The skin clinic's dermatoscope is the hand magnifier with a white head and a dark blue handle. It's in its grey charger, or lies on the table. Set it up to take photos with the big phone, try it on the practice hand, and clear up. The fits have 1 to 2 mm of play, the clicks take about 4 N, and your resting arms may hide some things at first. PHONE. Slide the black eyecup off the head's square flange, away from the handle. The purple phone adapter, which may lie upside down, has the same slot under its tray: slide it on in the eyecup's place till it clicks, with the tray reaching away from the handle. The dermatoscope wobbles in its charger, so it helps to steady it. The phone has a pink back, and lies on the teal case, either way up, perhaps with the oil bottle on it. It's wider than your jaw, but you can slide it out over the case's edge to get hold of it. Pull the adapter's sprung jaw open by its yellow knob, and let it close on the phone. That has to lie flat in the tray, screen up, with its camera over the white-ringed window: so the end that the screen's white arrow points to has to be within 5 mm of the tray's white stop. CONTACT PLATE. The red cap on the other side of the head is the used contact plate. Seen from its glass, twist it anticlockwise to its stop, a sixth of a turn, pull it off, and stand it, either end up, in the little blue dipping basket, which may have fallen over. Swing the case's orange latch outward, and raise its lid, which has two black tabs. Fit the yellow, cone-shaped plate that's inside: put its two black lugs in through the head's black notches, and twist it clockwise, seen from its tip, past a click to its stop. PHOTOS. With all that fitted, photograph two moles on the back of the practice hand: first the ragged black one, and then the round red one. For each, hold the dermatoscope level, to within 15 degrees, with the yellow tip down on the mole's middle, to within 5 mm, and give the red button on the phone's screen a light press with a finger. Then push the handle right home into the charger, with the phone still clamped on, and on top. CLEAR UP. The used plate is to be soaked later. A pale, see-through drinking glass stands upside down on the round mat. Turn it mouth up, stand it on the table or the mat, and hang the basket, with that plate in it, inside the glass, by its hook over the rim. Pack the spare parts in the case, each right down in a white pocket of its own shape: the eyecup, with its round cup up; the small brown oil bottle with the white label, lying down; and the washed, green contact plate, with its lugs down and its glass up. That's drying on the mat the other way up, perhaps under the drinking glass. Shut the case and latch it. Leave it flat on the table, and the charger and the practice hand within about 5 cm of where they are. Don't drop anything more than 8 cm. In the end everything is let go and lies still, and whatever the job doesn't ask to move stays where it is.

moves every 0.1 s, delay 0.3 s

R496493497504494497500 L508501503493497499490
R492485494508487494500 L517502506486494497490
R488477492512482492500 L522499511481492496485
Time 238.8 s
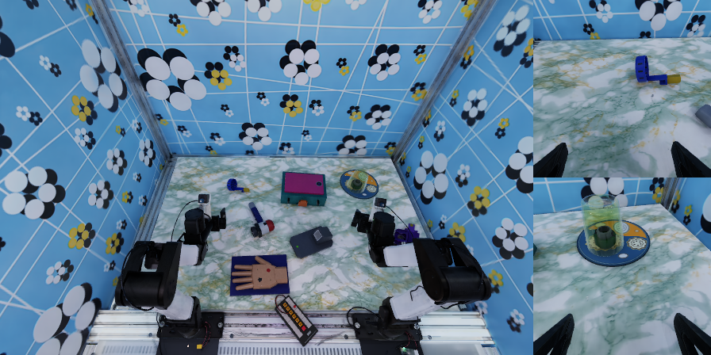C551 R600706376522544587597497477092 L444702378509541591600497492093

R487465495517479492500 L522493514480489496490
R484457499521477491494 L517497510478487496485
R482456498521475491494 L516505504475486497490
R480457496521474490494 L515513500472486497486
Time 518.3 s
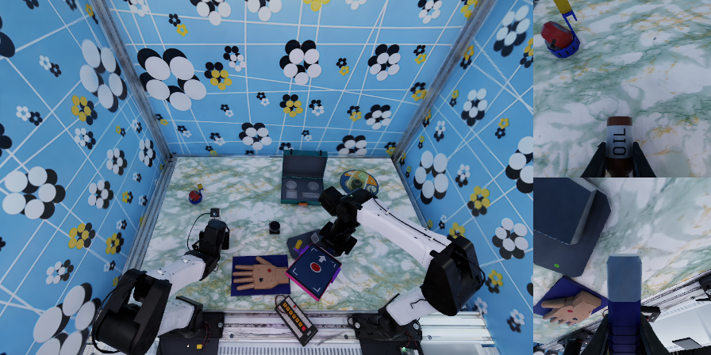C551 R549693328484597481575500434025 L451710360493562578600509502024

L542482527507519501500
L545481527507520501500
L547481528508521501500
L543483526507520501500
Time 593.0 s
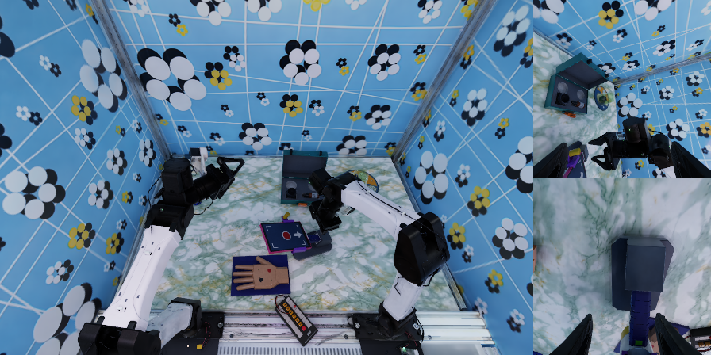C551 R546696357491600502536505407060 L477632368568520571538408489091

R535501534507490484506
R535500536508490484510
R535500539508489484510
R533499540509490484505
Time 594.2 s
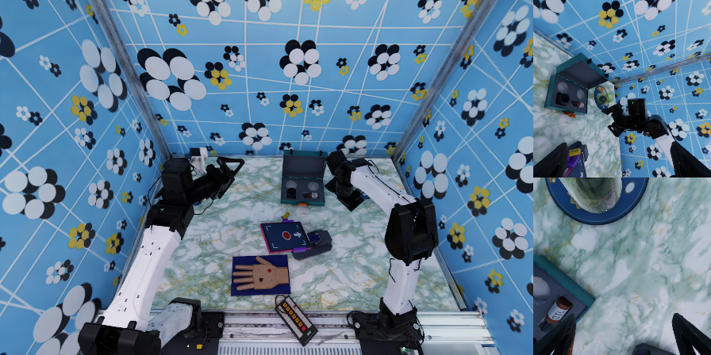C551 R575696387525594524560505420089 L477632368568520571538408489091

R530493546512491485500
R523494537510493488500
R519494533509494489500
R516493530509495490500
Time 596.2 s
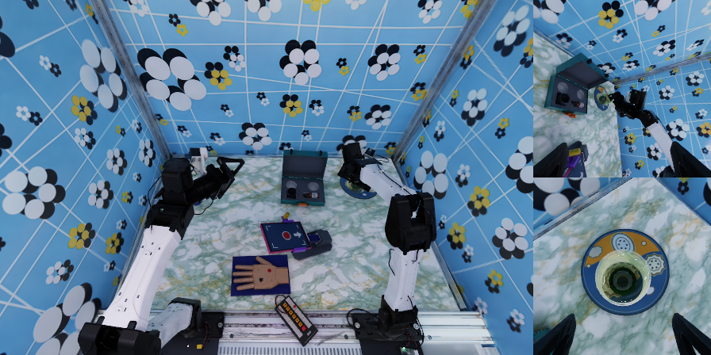C551 R594695412541578548578498437089 L477632368568520571538408489091

R501498502
hold
hold
hold
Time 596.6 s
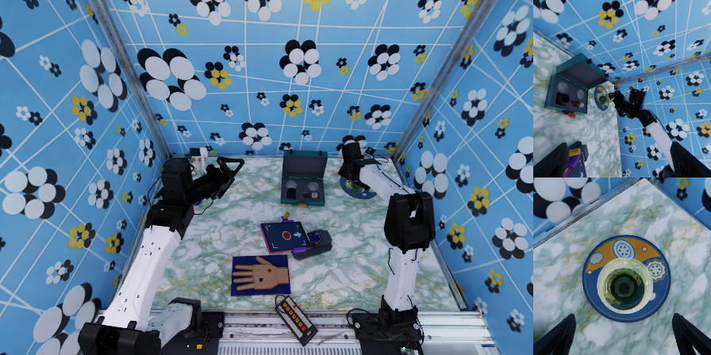C551 R595694414542576550577499436089 L477632368568520571538408489091

hold
R505508505
R509515510
R512521513
R510521513
R505516511
R501510511
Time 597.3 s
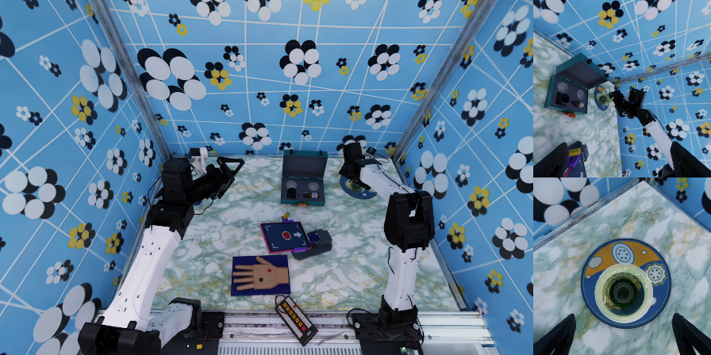C551 R597696415543575550577499436089 L477632368568520571538408489091

R499507510501498502500
R499507509
R500509507
R500510506
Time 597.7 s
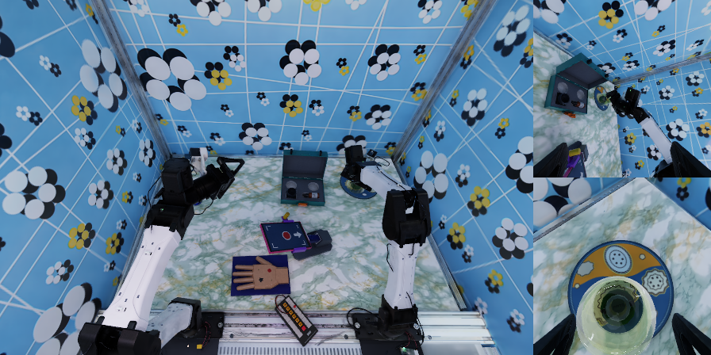C551 R601701418545575548576497435089 L477632368568520571538408489091

R500510506
R498508505500498502500
R497506504500498502500
R496504503500498503500
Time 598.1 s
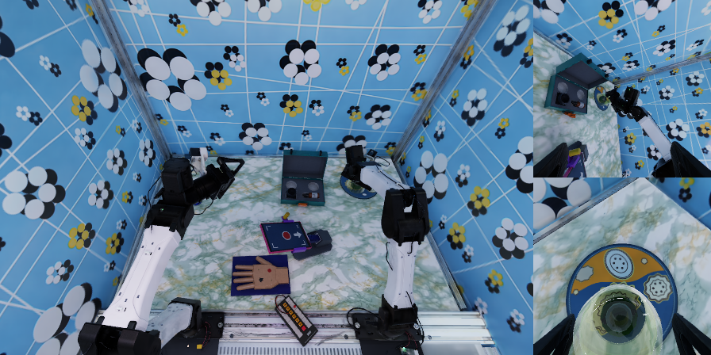C551 R602703420545575549576497435089 L477632368568520571538408489091

R495503502500498503500
R495503501500498503500
R495503501
R496503501
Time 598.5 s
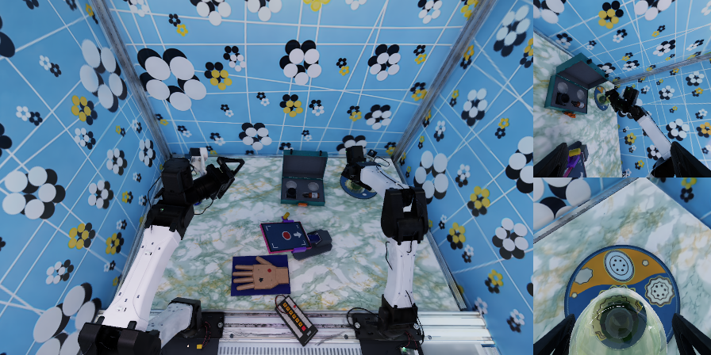C551 R603704421545575549576497435089 L477632368568520571538408489091

R497503500500499501494
R499503500500500501494
R500502499500500500488
R500503498499500500488
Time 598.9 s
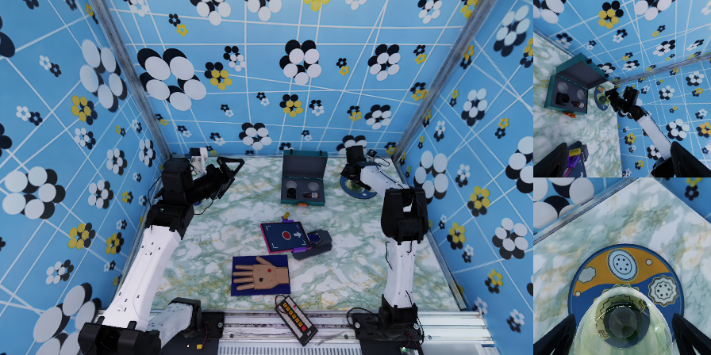C551 R602705421543576550577499436088 L477632368568520571538408489091

R500503498499500500488
R500503498499500500488
R500503498499500500488
R500503498499500500488
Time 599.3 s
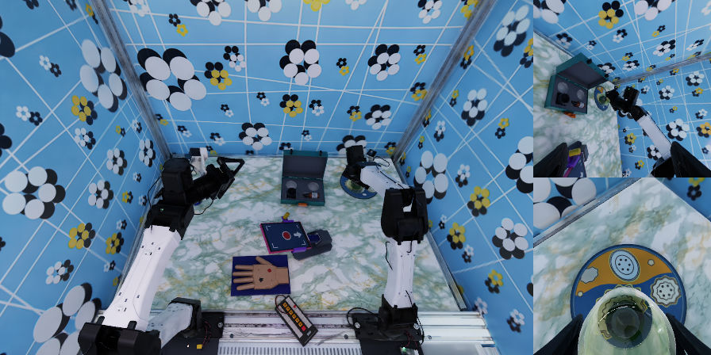C551 R601704422542575550577500436072 L477632368568520571538408489091

R500503498499500500494
R500503498499500500494
R500503498499500500494
R500502498499500500504
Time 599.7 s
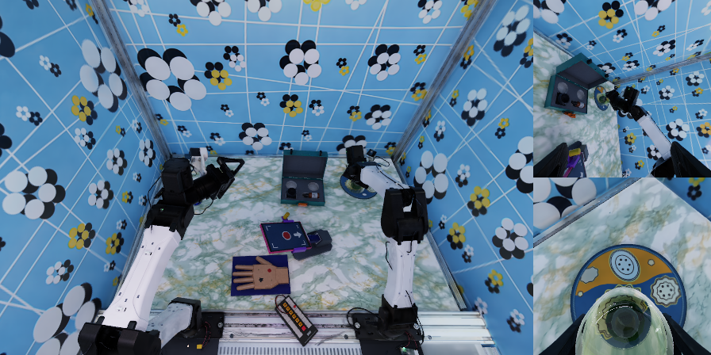C551 R601704422542575550577500436068 L477632368568520571538408489091

R500503498
R500502498
R500502498
R500502498
R500502498
R500502498
R500502498
R500502498
R500502498
R500502498
R500502498
R500495498 L512500491497503495500
R500487498 L525500481495505489500
R500487498 L523500482495505489500
R500480498 L526500477495505486500
R500472498 L527498477494505484500
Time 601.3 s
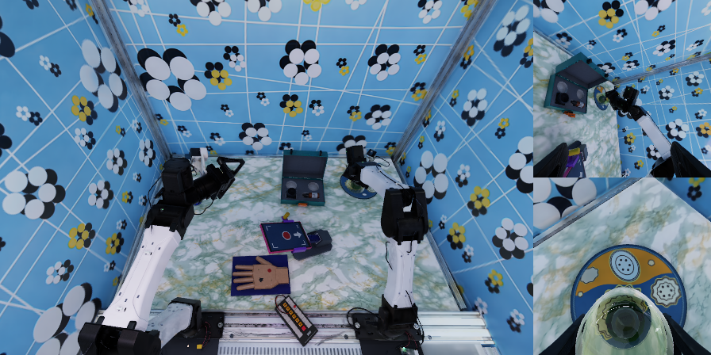C551 R601704422542575551577500436068 L477632368568520571538408489091

R500472499 L522499481495504486500
R500467501 L525497479495505485500
R501461504504501500500 L526495479495504483500
R501461506505501500500 L522497483495503486500
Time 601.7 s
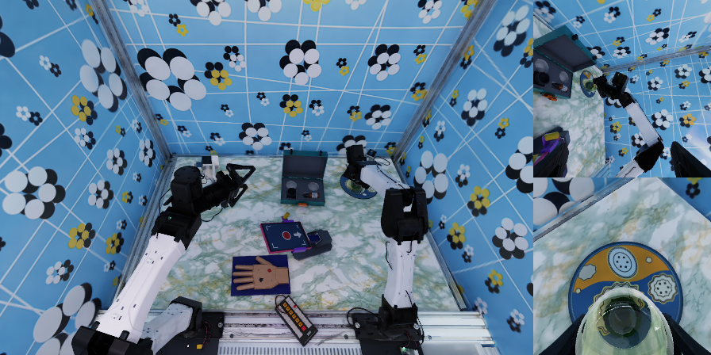C551 R601704420542577548577497437068 L487633360576515563525403493091

R501456508507501499500 L524495480495504484500
R501454508507500499500 L525493480495504482500
R501457508507500499500 L519496483496503485500
R501459508508501500500 L511495490497501489500
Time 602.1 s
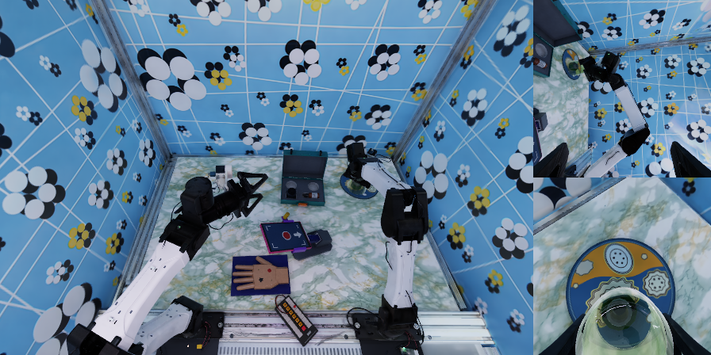C551 R601702419542579545577495437068 L496633353582509557512401497091

R501464508508501500500 L500493499499498493500
R501465508508501500500 L497495500500498495500
R501465509509500500500 L497498500500498497500
R490458501510500505500 L497499499
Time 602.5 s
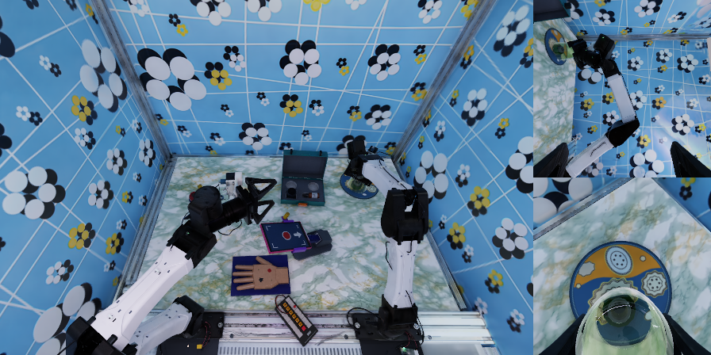C551 R601700419542579544577494437068 L503633349585502553502400502091

R478454493511499511500 L498500499
R470453486512499515500
R465457479511499517500
R459467477509498519500
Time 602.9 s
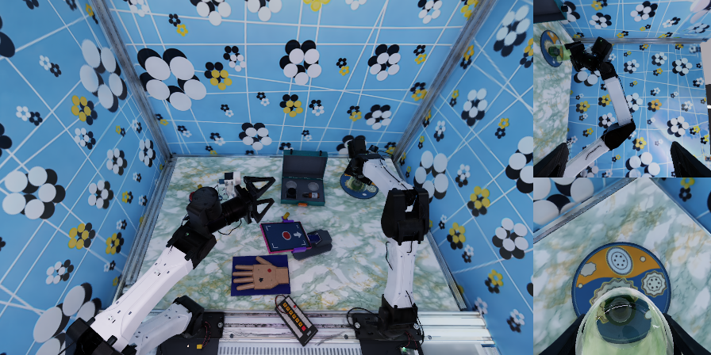C551 R601697419541579546577497437068 L502631349584500555499400502091

R457475478507497519500
R457477477507497520500
R458475477507497520500
R459473477507497520500
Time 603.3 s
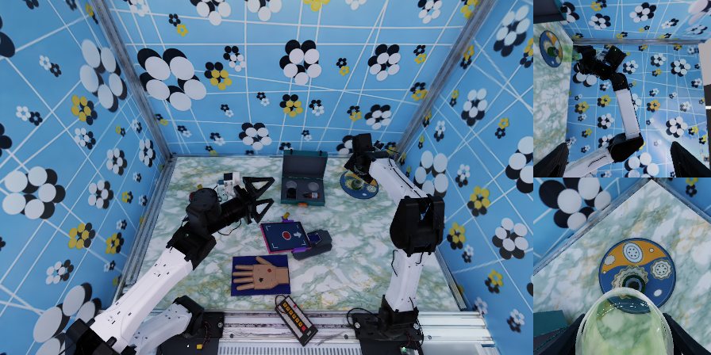C551 R593684413529579554577515438068 L502631349583499555498400502091

R458469479508497521500
R457470478508497521500
R458473478508497520500
R457473478508497521500
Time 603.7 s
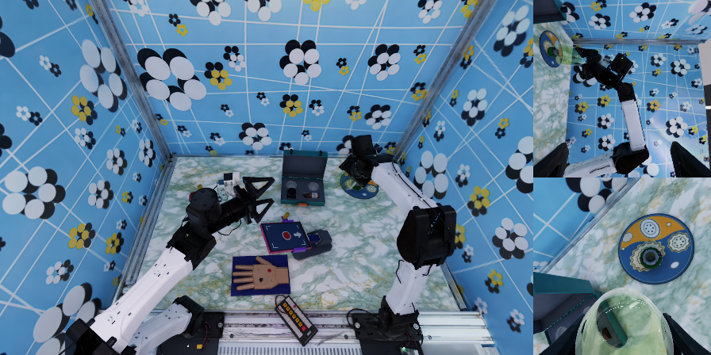C551 R584679407515581557575528440068 L502631349583499555498400502091

R457471480509497521500
R458469482510497521500
R458467482510497521500
R457466482510497522500
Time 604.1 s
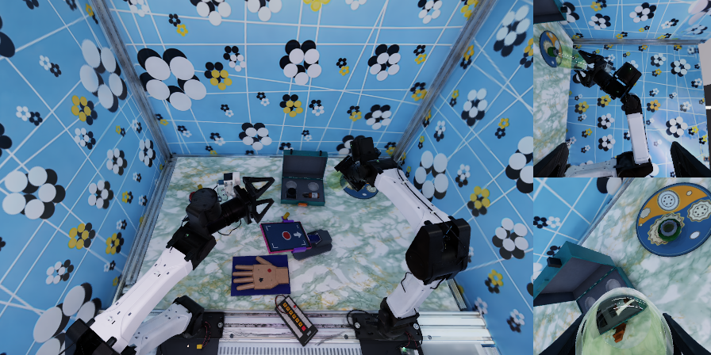C551 R572672398498579561568545443068 L502631349583499555498400502091

R458467483510497522500
R457467482510497522500
R458466482510497522500
R458466483511498522500
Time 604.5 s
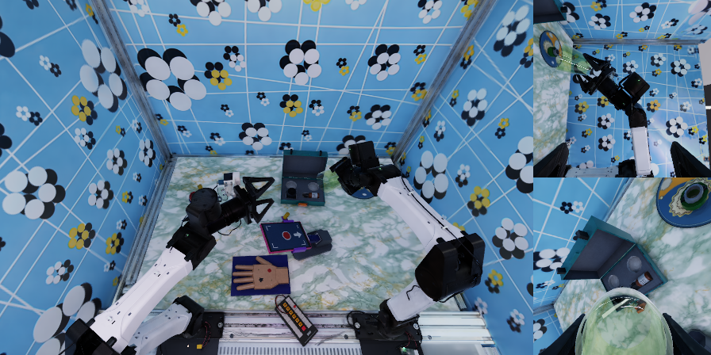C551 R561665390483574565560560447068 L502631349583499555498400502091

R458464482511498522500
R459464482511498523500
R460463483511497523500
R460462483511497523500
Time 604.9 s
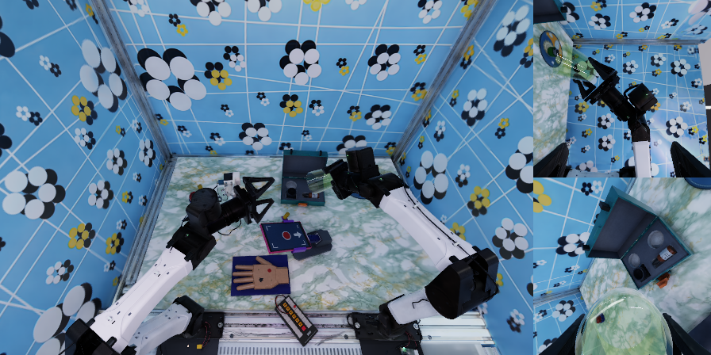C551 R550659383470567568549572451068 L502631349583499555498400502091

R460460483511497523500
R460460482511498523500
R461459482511498524500
R463459482512499524500
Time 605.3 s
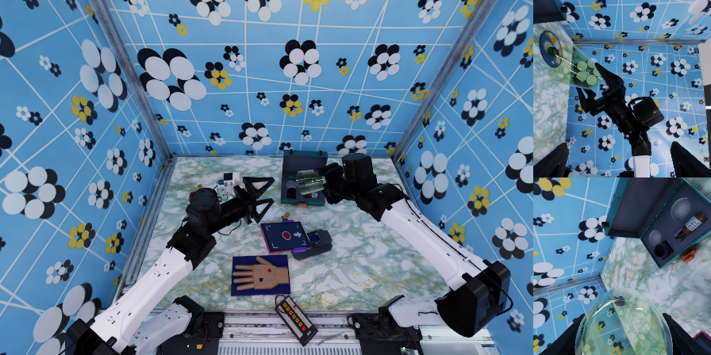C551 R539653376458557571536582456068 L502631349583499555498400502091

R466460484512500523500
R476464490510500518500
R480465493510501517500
R484467495510501515500
